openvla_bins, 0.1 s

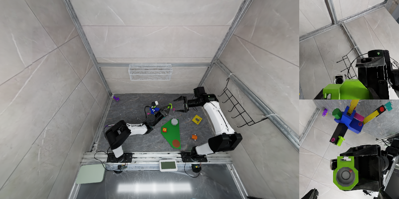R 204 47 704, -88 18 44, 8 97 -24, 78. L 153 58 727, 73 -66 19, 4 -24 -97, 49. Camera 910, 0 -65 -76

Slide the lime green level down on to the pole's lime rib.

125 129 130 128 128 128 211 128 128 128 128 128 128 16
